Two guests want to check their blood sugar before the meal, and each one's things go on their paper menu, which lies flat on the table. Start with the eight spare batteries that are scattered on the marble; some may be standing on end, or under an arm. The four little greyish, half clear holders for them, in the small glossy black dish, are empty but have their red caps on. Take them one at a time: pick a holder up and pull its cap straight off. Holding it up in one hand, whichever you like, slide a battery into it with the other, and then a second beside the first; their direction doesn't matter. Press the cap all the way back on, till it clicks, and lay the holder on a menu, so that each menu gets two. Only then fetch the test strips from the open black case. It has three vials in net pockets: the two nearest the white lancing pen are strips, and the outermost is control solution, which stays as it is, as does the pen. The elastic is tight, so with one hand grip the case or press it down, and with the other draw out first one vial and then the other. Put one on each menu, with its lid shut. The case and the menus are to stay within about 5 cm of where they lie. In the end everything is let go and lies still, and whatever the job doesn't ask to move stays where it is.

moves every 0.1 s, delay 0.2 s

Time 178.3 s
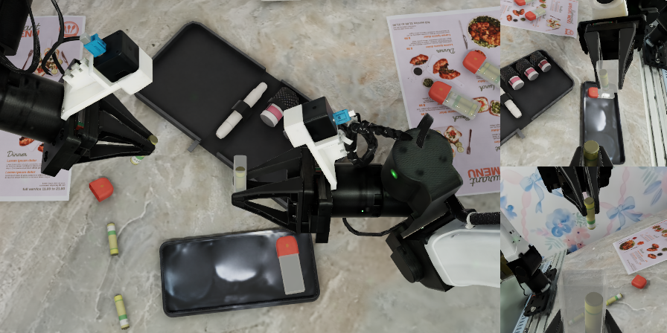C569 R497668309400502502502544590025 L479652319586550491508470405009

L545471504492501483492
L538486500496501489492
L532493498499500492492
L524498497501500493492
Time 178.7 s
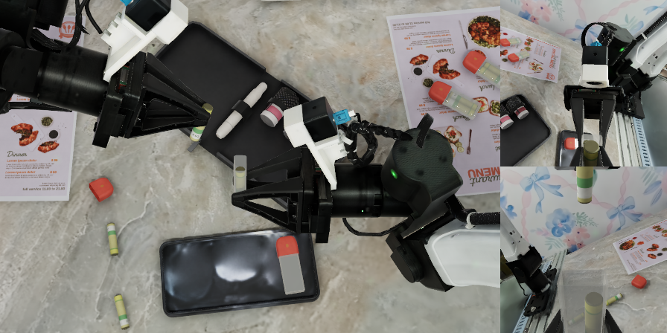C569 R497668309400502502502544590025 L494646320593534486502456410009

L517500497504500494492
L511496498506499495492
L507492499507499495492
L505488500507500496492
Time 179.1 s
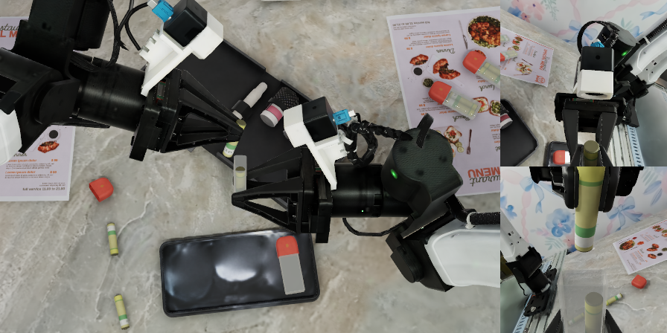C569 R497668309400502502502544590025 L499652318594531484501451413009

L504486501507500496492
L503486501507500496492
L503487501506500496492
L503487500506501497492
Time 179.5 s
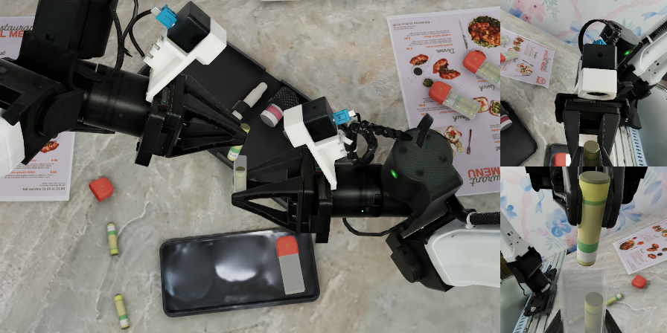C569 R497668309400502502502544590025 L500652318594530485502452412009

L502488499506501497492
L502488499505501497492
L501490501505500497492
L501494501503500498492
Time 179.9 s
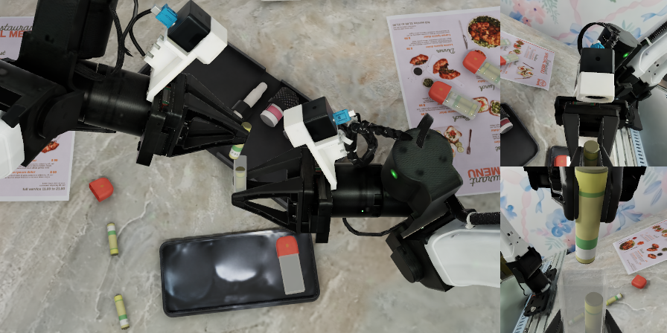C569 R497668309400502502502544590025 L500650318595529486501454411009

L501498501
hold
hold
hold
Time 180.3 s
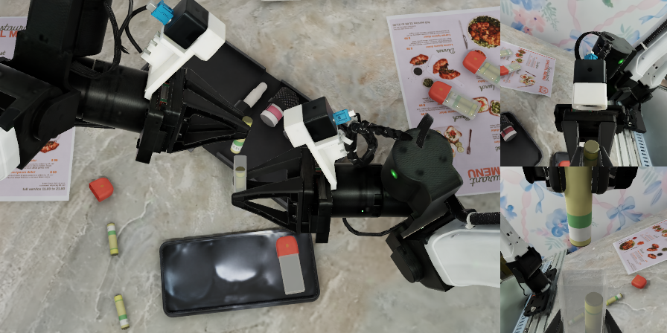C569 R497668309400502502502544590025 L501648318595528487500458409009

L499504498
L498508497498500500492
R500500500501500501490 L498513495
L497515493497500500492
R500501500 L498515492497500500492
L498513492498501500492
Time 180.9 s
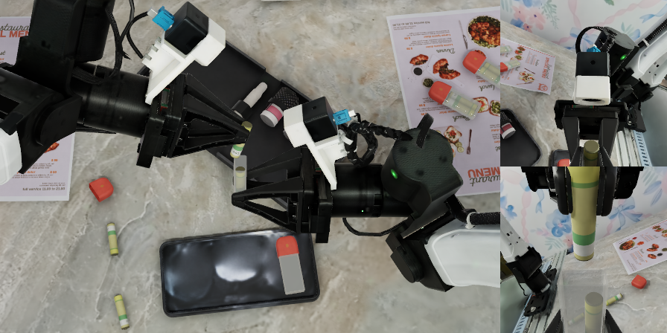C569 R497668309400502502502543590025 L500652317595528487501455410009

R500500500 L499513492497501501492
R500498500 L500514492496501502492
R501497500502501502490 L503513492496501502492
R502496501503501502490 L507512492496500502492
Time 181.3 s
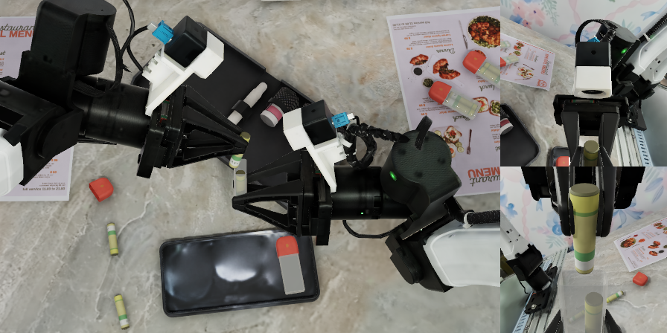C569 R497670308400502501502544590025 L500654316595528487500456410009

R503495502503501502490 L509511494496500502492
R504495503503501502490 L510511496496499503492
R505495503502501502490 L507510498496497499492
R503497501 L505510499496496495492
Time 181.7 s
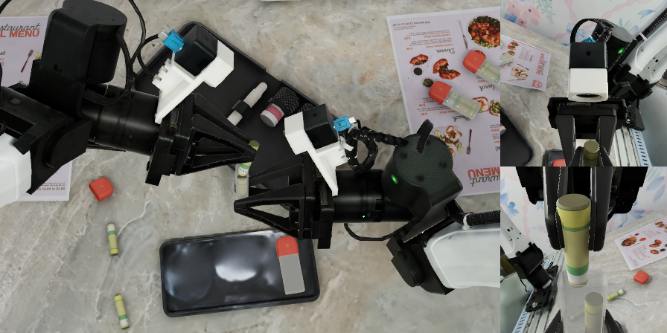C569 R498670308400502501502543590025 L503655314595527485499455411009

R501497500 L502509498496495491492
R501494502 L501504498497495488492
R501493506503503501490 L500498495498497487492
R500493509502504501490 L499493492499499487492
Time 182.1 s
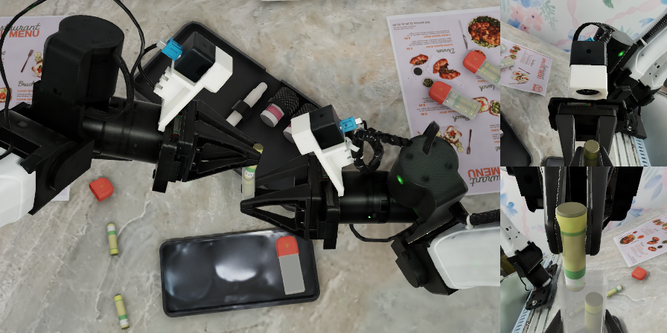C569 R500672308400503501502545589025 L503657314597520490500454411009

R499494510502505501490 L497490491500500488492
R499495510501505501490 L496487490501501488492
R497495510501505501490 L494488492502501488492
R496497510500505500490 L492490493502500489492
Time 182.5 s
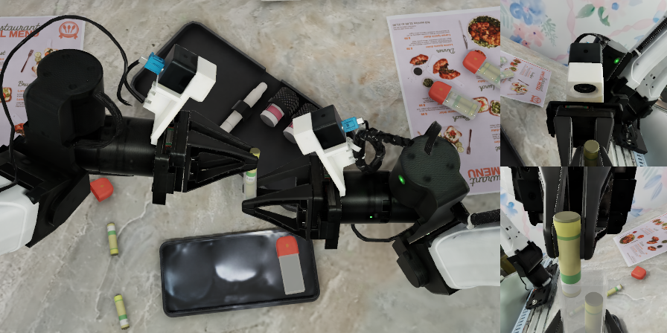C569 R500671308400502501502544590025 L503657313599509494499454411009

R495499510499505500490 L492500491500501492492
R495501510498505500490 L493510491499502495491
R495501510499505500490 L494517491497502498491
R495501510499505500490 L494522491496502500492
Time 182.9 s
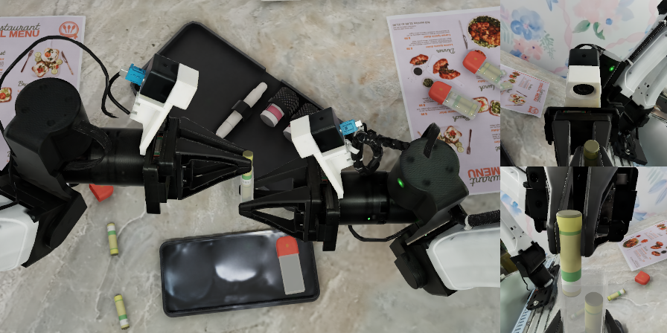C569 R499670306400501499499542591025 L501656311600501497498456410009

R495500508500504500490 L494517494497501500492
R495500507500504500490 L494511498498500500492
R495500506500503500490 L495505501500499500492
R495500506 L496502504501498499492
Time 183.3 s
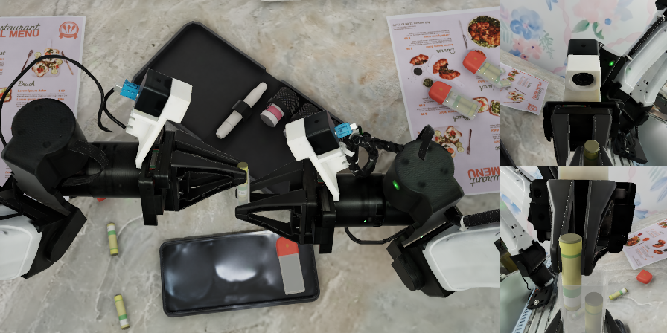C569 R498671306400501499499543590025 L500659310600500497497455411009

R497501507499503500490 L496503503
R497501507499503500490 L496503503
R497502507498503499490 L497504503
R497502507498503499490 L497504504
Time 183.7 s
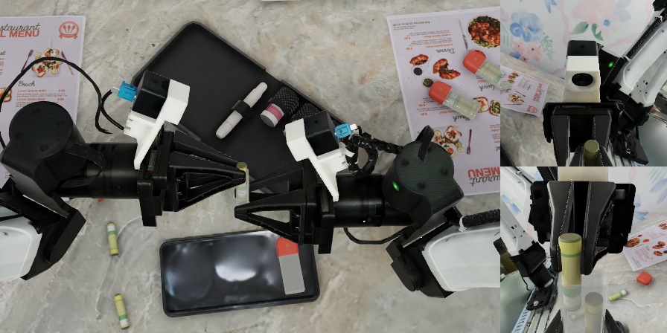C569 R498671306400500499499542591025 L500658310600499498497456410009

R497502507498503499490 L497504504
R497502507498503499490 L497504503
R498502505498502499490 L498505502
R499502503 L499505500
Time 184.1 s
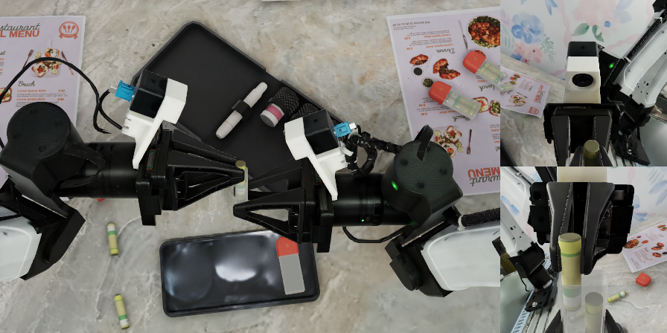C569 R497671307400500500500542591025 L499658311600498499498457410009

R500501503 L500504499
R500500502 L500502499
hold
L500501498
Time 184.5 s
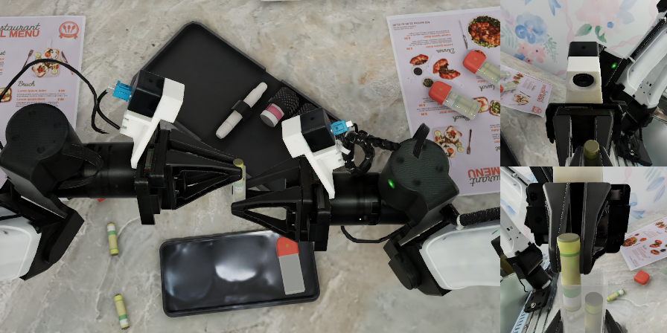C569 R497672307400502501501544590025 L499659311600499500499456410009

L500501498
L500501498
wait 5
R500499498 L500501501499500501519
R499499495501498500490 L500501503499499501519
R499499492501496500490 L499502506499497501516
R499497487502493501490 L499502511498494501500
R499496487502493501490 L493501512498494501500
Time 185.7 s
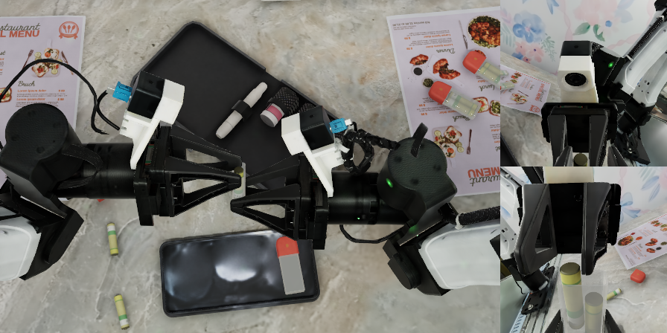C569 R497672308400503503504545589025 L499659311600499498498456410027

R499496488502493501490 L486499513498494501500
R500493492502495501490 L472504515496489505514
R501490497502496501490 L462506516494485509514
R502488499502497501490 L457517516492478519507
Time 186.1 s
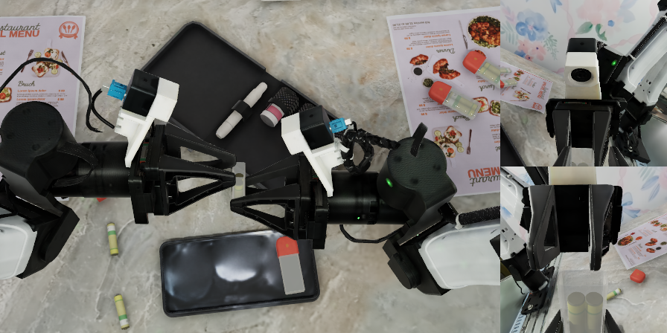C569 R497672309400502503504545589025 L495661312600500501501453412034

R503487500502498501490 L457532517488473529500
R504488497502498501490 L459550517484472541500
R503489494502497501490 L458560519482473550500
R502491492502496501490 L455564518483479558500
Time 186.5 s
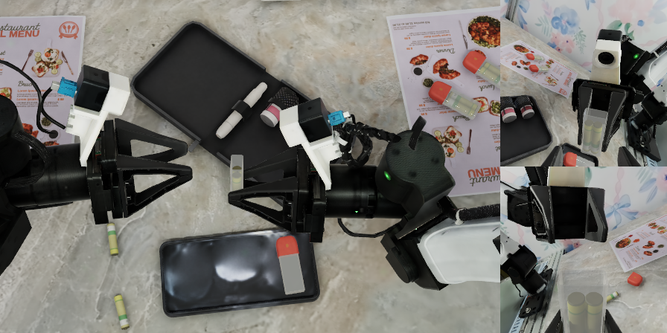C569 R496671311400503505505545589025 L483663315596519521527450418041

R502492491502495501490 L450565513483485563500
R502491491502495501490 L447565506483494565500
R502491490503495501490 L446563500483502566500
R501492491503495501490 L445556496483510565500
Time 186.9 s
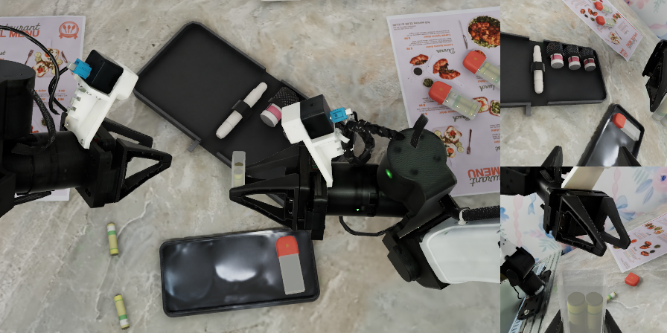C569 R497671311400503505506545589025 L473677323571565528563460433041

R500495492502496501490 L444547496483516564500
R500500495501497500490 L445539496482520560500
R500501497 L445532495482523556500
R500501498 L452521492485521545500
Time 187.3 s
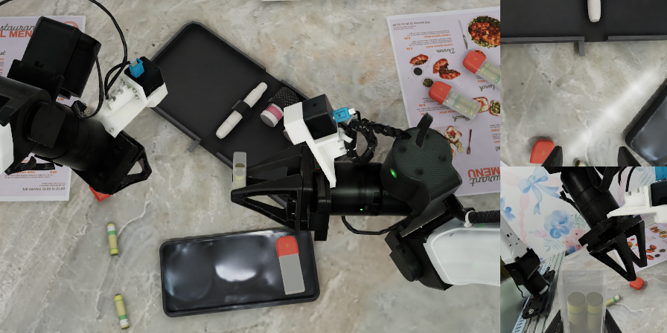C569 R497668309400502502503544590025 L464694325527596506570485430041

L458511491487518536500
L467500491492512525500
L476495494496508517500
L482493495498505512500
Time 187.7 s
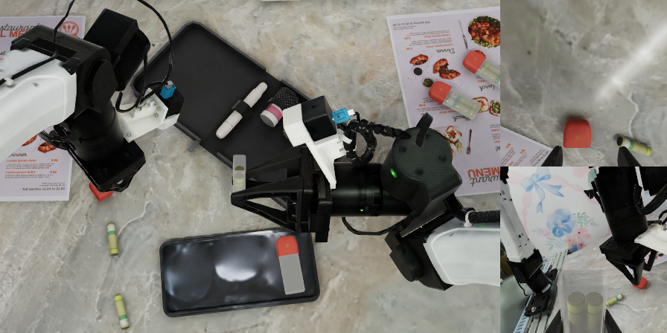C569 R497668309400502501502544590025 L455701325495599490561495421041

L486493496498504510500
L488493497498504509500
L489493497499503508500
L490495497499502507500
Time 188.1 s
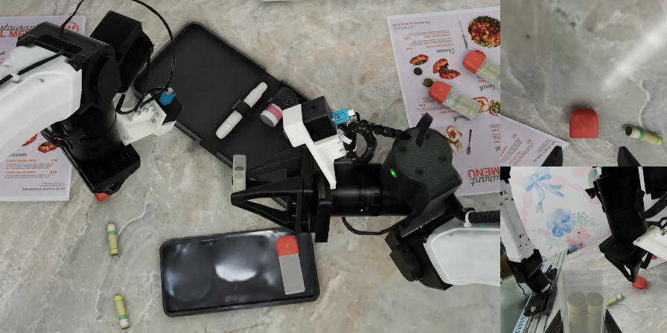C569 R497668309400502501502543590025 L454701324490599489559497419041

L492498497498501505500
L495499498499501503500
hold
hold
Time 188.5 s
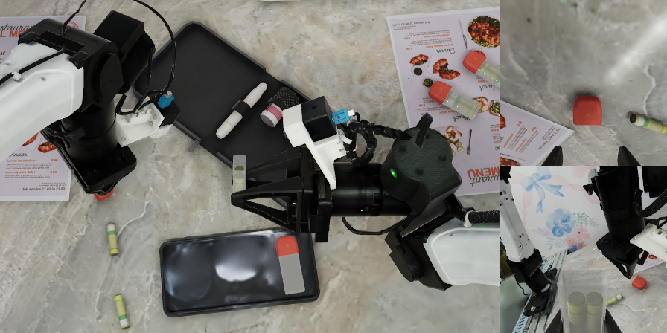C569 R497668309400502501502543590025 L451700323485598488557499418041

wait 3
L502502501
L502504501
L503509503
L505513504500499499500
L504518504
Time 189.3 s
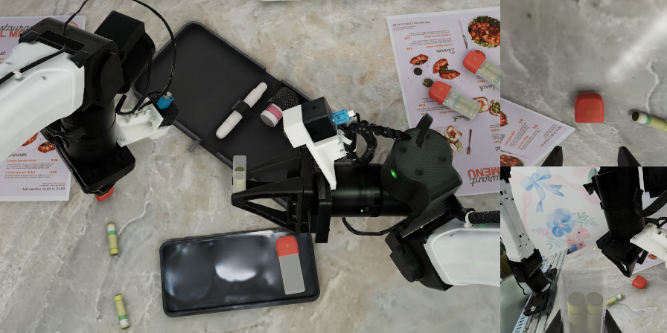C569 R497668309400502501502543590025 L451700323484598487557499418041

L503521504
L500524502
L498526500
L498522501
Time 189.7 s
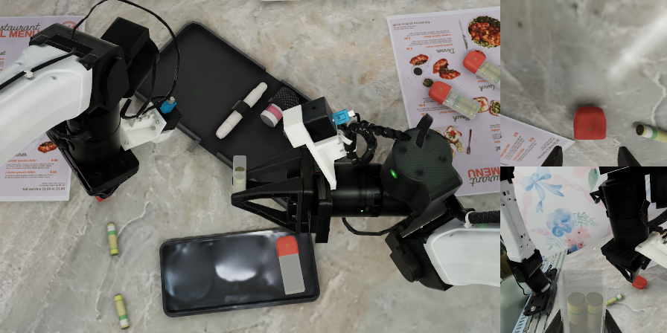C569 R497668309400502501502543590025 L451705323483598486557498418041

L498517503502498499500
L500510505503499499500
L500507504503499499500
L500505502
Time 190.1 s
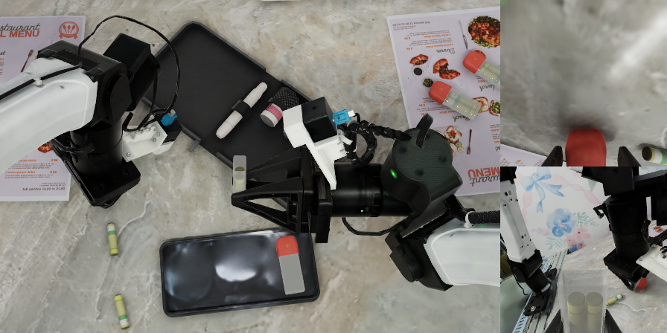C569 R497668309400502501502543590025 L451710323483598487557498418041

L500504502
L500503502
L499502502
L499502501
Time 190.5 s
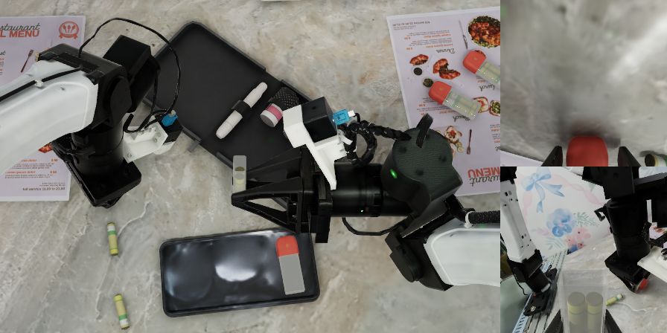C569 R497668309400502501502543590025 L451711323484598487557499418041

hold
hold
hold
hold
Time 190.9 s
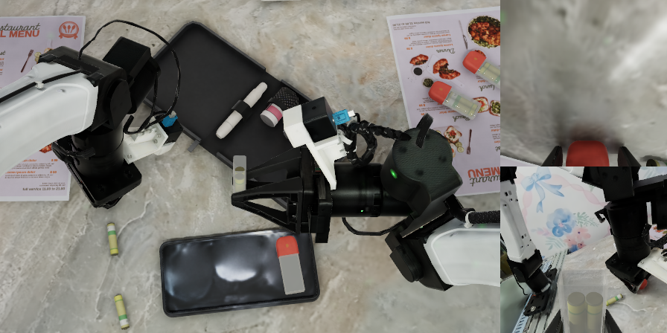C569 R497668309400502501502543590025 L451712323484598488557499418041

hold
hold
L499499500500499500460
L499499500500499500460
L499499500500499500472
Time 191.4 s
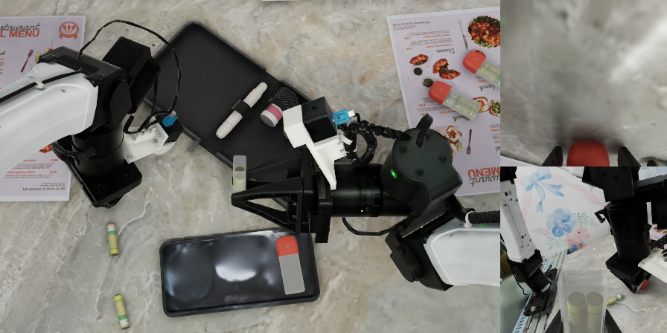C569 R497668309400502501502543590025 L451712323484598488557499418028

L500499500500500500472
L500499500500500500472
L500491500
L500483500
L506464500501497493490
L513446501502494485490
L527431501504490470490
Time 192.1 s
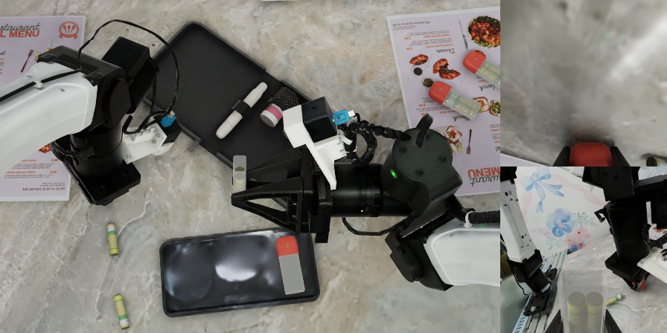C569 R497668309400502501502543590025 L451710322484598487558498418028

L538427497504487457490
L547428493502488448490
L554428491501490442490
L560427490500496438490
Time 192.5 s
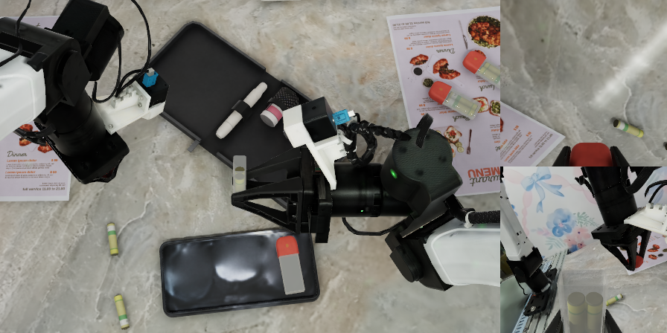C569 R497668309400502501502543590025 L457689325519598497565485426028

L564424492501500435490
L566417495502507434490
L565411497504512433490
L561418497506515441490
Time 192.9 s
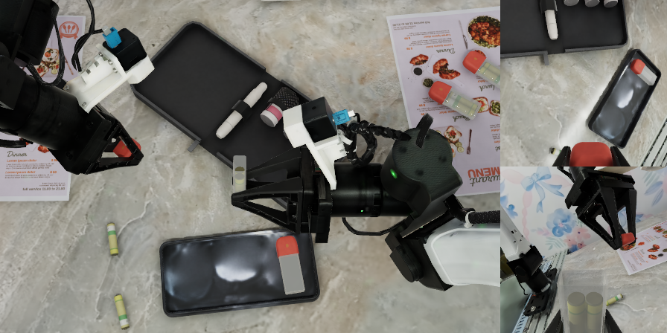C569 R497668309400502501502543590025 L472670322568573501553451430028

L556426495507516449490
R500500500499500501490 L550446493507513464490
R500499500500501502490 L547461491507511476490
R500500500500501503490 L540476492507508485490
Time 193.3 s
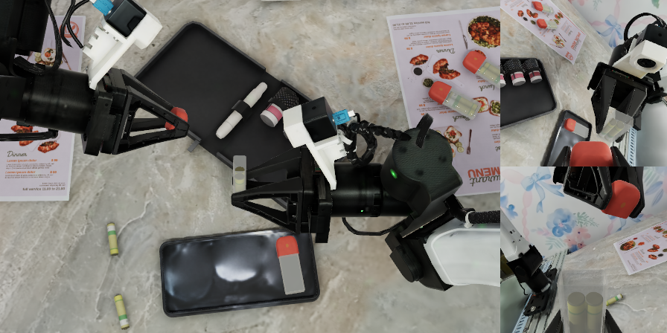C569 R497668309400501501502543590025 L488654322594534495520435427028

R500500501499502503490 L534485494508505489490
R500500502499502502490 L525494494507503492490
R500498502 L518502494507502494490
R500498502 L512501497507501495490
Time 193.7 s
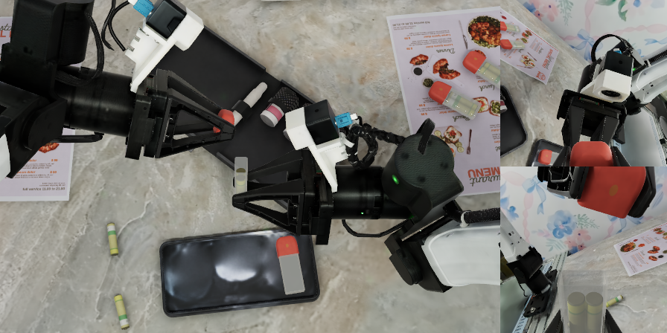C569 R497669309400499502502543590025 L498653319596525490510434426028

R500499502 L510499498507501495490
L508494500508501495490
L507491500508501496490
L506490500507502496490
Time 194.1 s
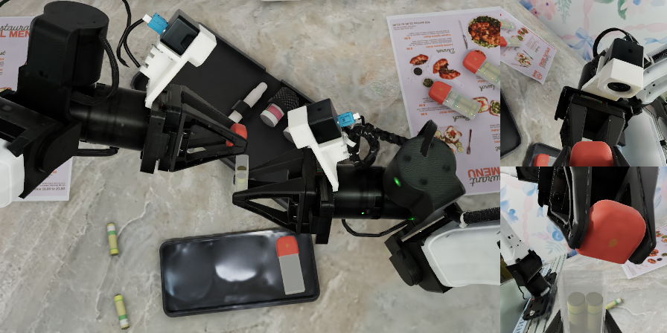C569 R497668309400498503502543590025 L500656318597524491510434426028

L506490500507502496490
L506490499506502497490
L505491499506502497490
L504492499505502497490
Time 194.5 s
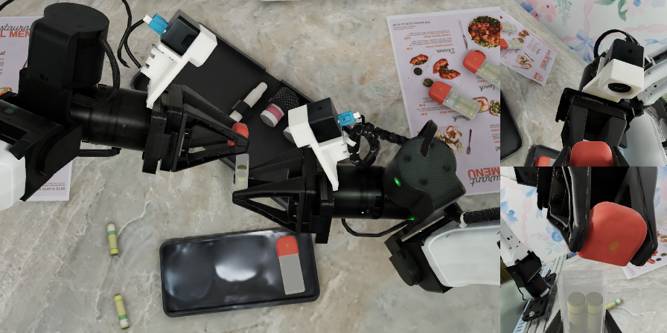C569 R497668309400498503502543590025 L500656318597524492509435425028

L503493500505501498490
L502494500504501498490
L501496499
L500497500
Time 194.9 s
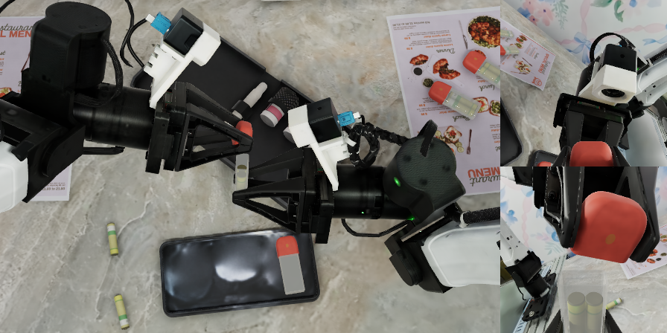C569 R497668309400498503502543590025 L501655318597522491507437423028

L500498500
L499498500
hold
hold
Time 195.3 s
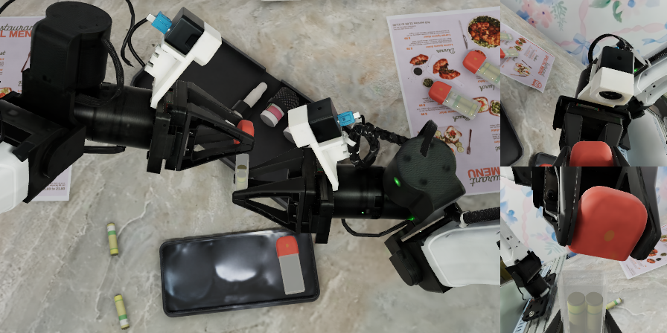C569 R497668309400498503502543590025 L501654318597522491507438422028

hold
hold
hold
hold
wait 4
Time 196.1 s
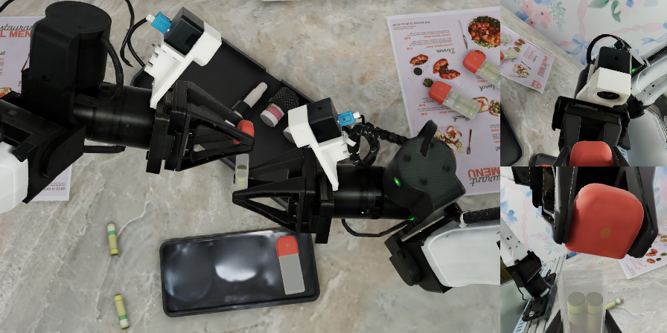C569 R497668309400498503502543590025 L502654318597522491506439421028

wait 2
L502504498499501501490
L504507497499502502490
L505511496499502502490
L505516495498503503490
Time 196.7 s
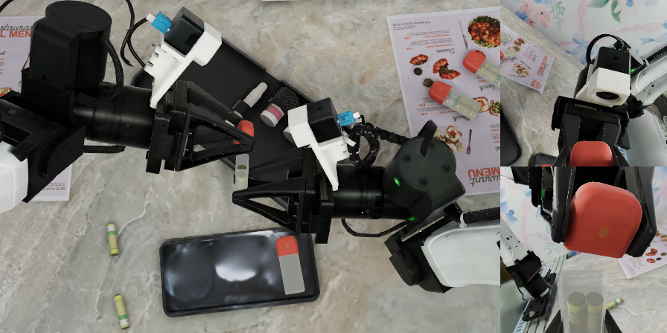C569 R497668309400499503502543590025 L501654318597522491506439421028

R500499500 L504521494497502504490
R500498501501500501490 L502525494495501504490
L500524495495501504490
R500498501 L499524495495500504490
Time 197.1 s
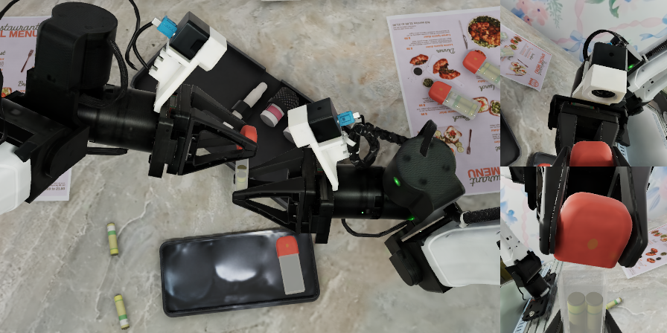C569 R497668309400499503502543590025 L502655316597523489505440420028

R501497502501501501490 L498521495495501503490
R502497504 L498519493495501503490
R503498506501503501490 L497516492495501502490
R503499507501504500490 L496513490495502501490
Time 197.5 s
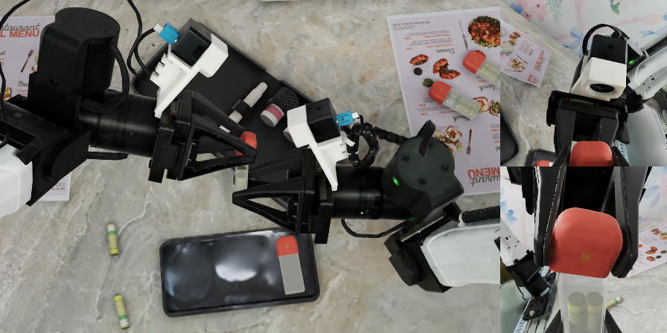C569 R497669309400499503503544590025 L502656315596524488505439421028

R503499508500505500490 L496510488495503501490
R504500510500506500490 L495508487495503500490
R504500510500506500490 L496508487495503500490
R504500510500506500490 L497507487495503500490
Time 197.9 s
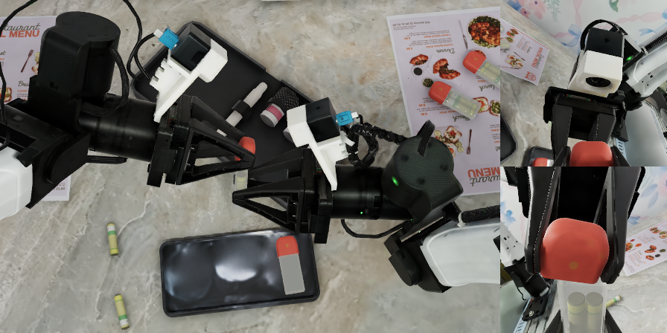C569 R497669310400499504503545589025 L502657314596523487504438421028

R504500511500506500490 L497507487497502498490
R504500510500506500490 L497508488499502495490
R504499510500505500490 L497508489502500492490
R504499510500505500490 L497508491503499490490
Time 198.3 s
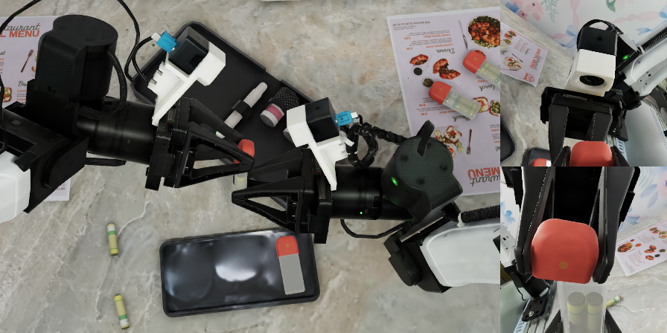C569 R497669310400500504503545589025 L501657313597521487502441419028

R504497510501505501490 L497507492504499488490
R504496510502505501490 L497506494504498488490
R504495509503505502490 L498505495505498488490
R504494509503505502490 L498506496505498488490
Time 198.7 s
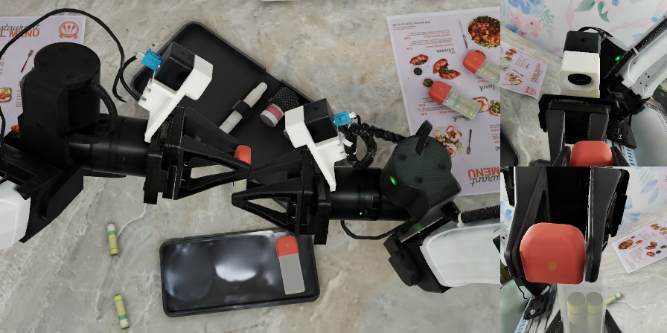C569 R497670309400501503503547588025 L501657312599511492498450414028

R502492504504502502490 L500510499502498491490
R499491498505499502490 L501514501499497495490
R498490495505498503490 L502516502495497499490
R497488492506496503490 L502518503493496501490
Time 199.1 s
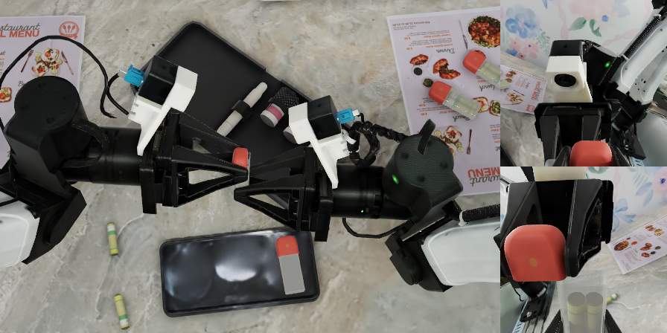C569 R498670311400501506506547588025 L500656312600501494495457410028

R497489492505496503490 L502518502493496502490
R497490492505496502490 L502519501492497503490
R497490493505496502490 L502520501492497503490
R498491493505496502490 L502519501492498503490
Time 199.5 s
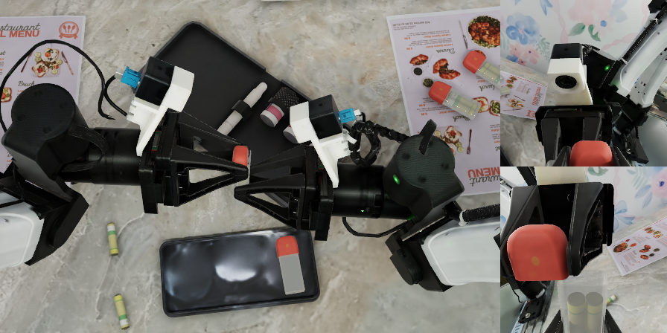C569 R498670311400500507506546589025 L501656312600499495495458409028

R498491493504497502490 L502519500493498503490
R497490493505496502490 L501519500493498503490
R498489494505497503490 L501517499493499504490
R498488495506497503490 L501515499493500503490
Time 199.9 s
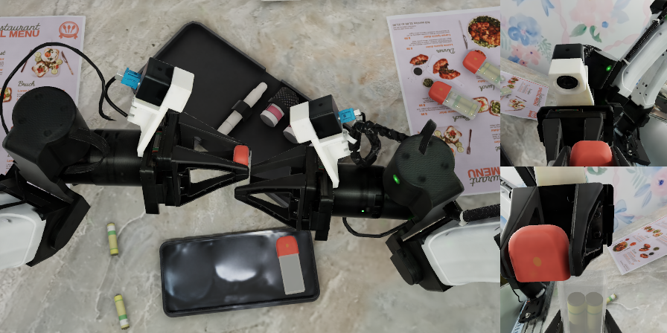C569 R498671311400501507506547588025 L501657312600498496496458409028

R498487495506497503490 L501513499493500503490
R498487496507498503490 L501513499494500503490
R498487497506498503490 L500512498494500504490
R498488497506498503490 L500512498494501504490
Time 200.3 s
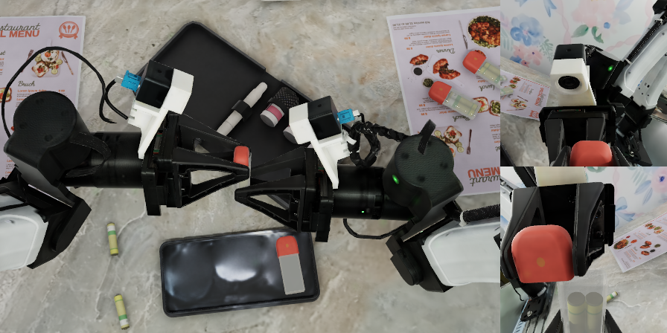C569 R498671311400501506506548588025 L501657312600498497496458409028

R498489498506499503490 L500513498494501504490
R498489498505499503490 L500513498493501504490
R498490499505500502490 L500513498493501504490
R499491499504500502490 L500514498493501504490
